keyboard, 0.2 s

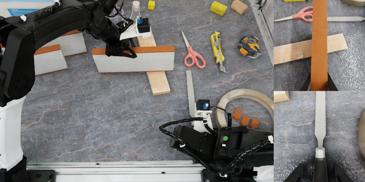R 189 713 267, 1 79 61, 100 1 -3, 54. L -2 616 498, 63 78 0, -2 1 -100, 22. Camera 727, 2 87 50, 100 -2 0

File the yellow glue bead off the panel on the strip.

L> x22
